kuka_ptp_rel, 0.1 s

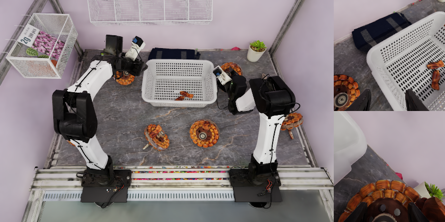R joints 8 121 45 67 6 -45, 509 -249 85, 99 4 -16, 14 -69 71, 50. L joints -8 99 80 -27 23 19, 458 168 200, 58 -49 -65, -62 -78 4, 44. Camera -189 42 872, 51 1 -86, 0 -100 -2

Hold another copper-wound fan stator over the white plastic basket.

R: PTP_REL {A1 0.01, A2 0.00, A3 -0.01, A4 0.08, A5 0.01, A6 0.00}
R: GRIP(45.7)
L: GRIP(42.7)
